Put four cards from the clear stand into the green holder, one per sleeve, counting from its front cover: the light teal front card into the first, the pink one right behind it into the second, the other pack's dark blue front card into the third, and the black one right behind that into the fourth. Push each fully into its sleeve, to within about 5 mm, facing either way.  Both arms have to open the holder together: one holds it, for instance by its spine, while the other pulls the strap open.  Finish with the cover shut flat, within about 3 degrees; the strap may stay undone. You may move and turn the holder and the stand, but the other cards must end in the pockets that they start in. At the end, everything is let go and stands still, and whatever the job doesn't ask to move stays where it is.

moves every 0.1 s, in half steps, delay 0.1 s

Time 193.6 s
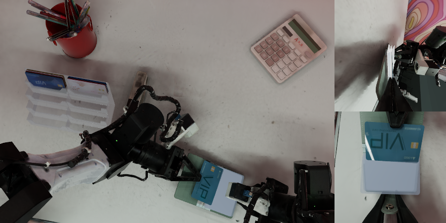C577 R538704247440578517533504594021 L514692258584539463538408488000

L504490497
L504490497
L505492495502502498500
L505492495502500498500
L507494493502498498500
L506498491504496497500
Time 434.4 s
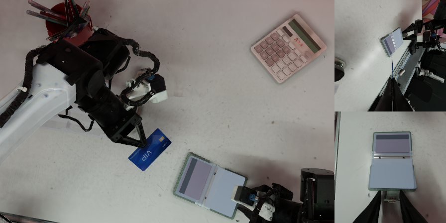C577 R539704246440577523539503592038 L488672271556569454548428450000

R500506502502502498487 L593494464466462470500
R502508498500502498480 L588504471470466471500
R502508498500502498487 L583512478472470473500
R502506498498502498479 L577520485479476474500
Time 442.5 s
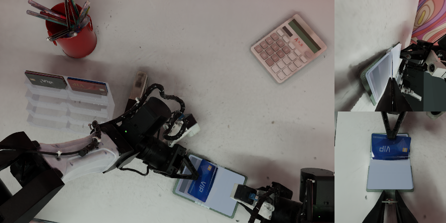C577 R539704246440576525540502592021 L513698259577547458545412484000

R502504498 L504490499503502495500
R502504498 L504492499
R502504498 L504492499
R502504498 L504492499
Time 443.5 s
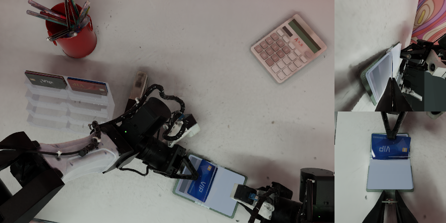C577 R539704246440576525540502592021 L512698259578547458544412483000

R502504498 L502492500
R502504498 L502492500
R502504498 L502492500
R502504498 L502492500
R502504498 L502494500
R502504498
R502502498
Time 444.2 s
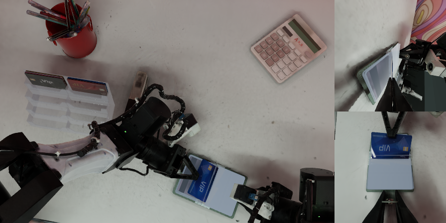C577 R539704246440576525540502592021 L513697259578547458543412482000

R502502498
R502502498
R502502498497500496490
R502500498
R500498498495500495490
R500498498495500495490
R500496498495500495490
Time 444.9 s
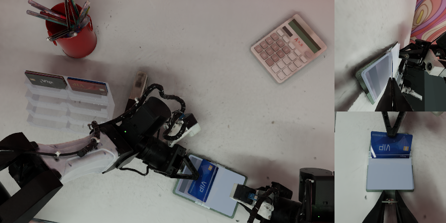C577 R539704246441577524540502592021 L513697259578546458543411482000

hold
hold
hold
hold
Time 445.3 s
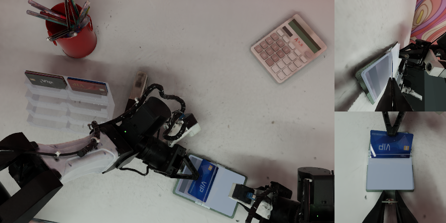C577 R539704246442578524540501592021 L513697259578546458543411482000

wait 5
R500494498
R500490498
R500490498
R500490498
R500490500
R500490500
R500492500
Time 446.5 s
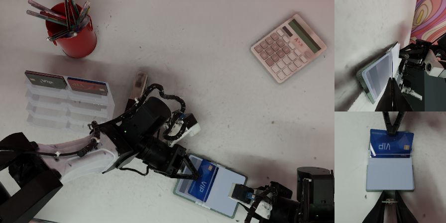C577 R539704246444579523540501592021 L513697259578546458543411482000

R498492500
R496492501
R494492503
R494494503
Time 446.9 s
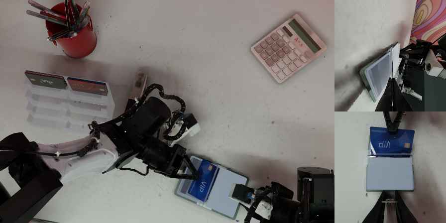C577 R540704246445580522540502592021 L513697259578546458543411482000

R495494505
R495494505503498506490
R493494503
R493494503
R493494503
R493494503
R494494503
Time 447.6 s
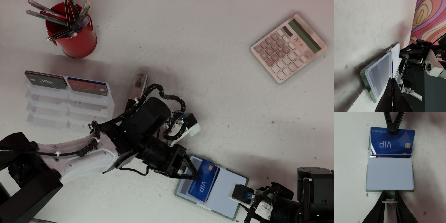C577 R540704245444580522540503592021 L513697259578546458543411482000

R497496505
R497496505
R499498506
R501498506
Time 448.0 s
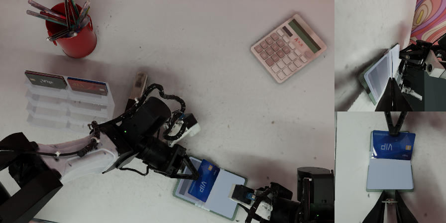C577 R539703245443579521539504592021 L513697259578546458543411482000

R501500506
R501498506
R501498506
R501498504
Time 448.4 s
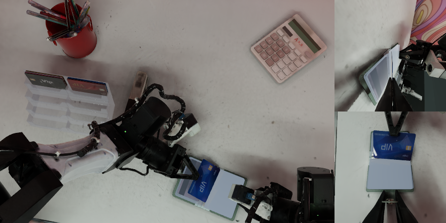C577 R539703245443579522539503592021 L513697259578546458543411482000

R501498504
R501498504
R501498504
L500502498
L499502494
L499502496
L497502496
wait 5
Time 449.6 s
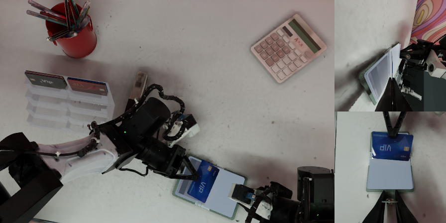C577 R539703246443579522539503592021 L512698258578546458544412483000

hold
L503498504
L503498504
hold
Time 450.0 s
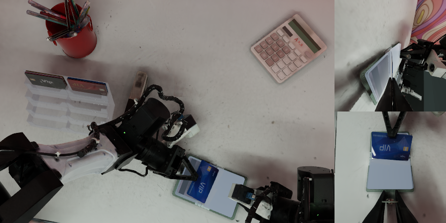C577 R539703246443579522539503592021 L512698258578546458543412483000

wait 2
L504498499
L506498499
L506498499
L506498497
